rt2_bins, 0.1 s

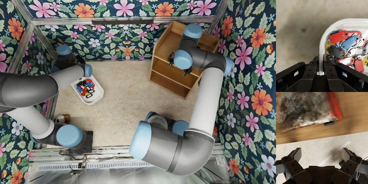R 334 -307 325, 0 0 -100, -67 -74 0, 85. L 460 357 85, -3 -1 -100, -80 -60 2, 5. Camera -193 -49 1085, 46 -3 -89, -4 -100 1

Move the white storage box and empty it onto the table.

0 128 128 128 128 128 128 0 125 122 134 132 123 131 254
